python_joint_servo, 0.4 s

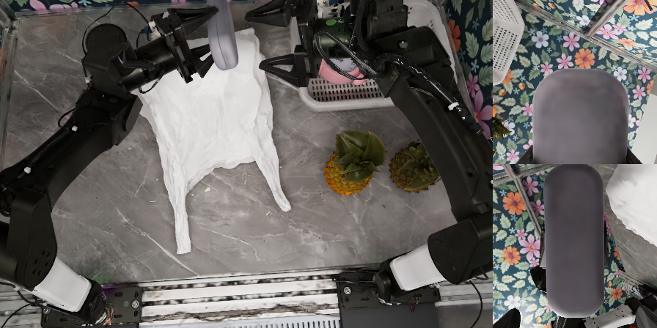R joints 15 93 92 -31 -55 78, 377 -60 356, 24 91 -32, -35 -23 -91, 89. L joints -21 101 69 37 42 -118, 435 12 318, 44 -90 2, 36 20 91, 61. Camera -1 -17 894, 31 -1 -95, -6 -100 -1
right.servo_j([0.265, 1.630, 1.611, -0.549, -0.954, 1.362])
right.gripper.move(0.089)
left.servo_j([-0.370, 1.768, 1.201, 0.640, 0.734, -2.051])
left.gripper.move(0.061)

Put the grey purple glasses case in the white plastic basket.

right.servo_j([0.352, 1.727, 1.676, -0.490, -0.860, 1.403])
right.gripper.move(0.090)
left.servo_j([-0.370, 1.760, 1.198, 0.633, 0.724, -2.047])
left.gripper.move(0.021)
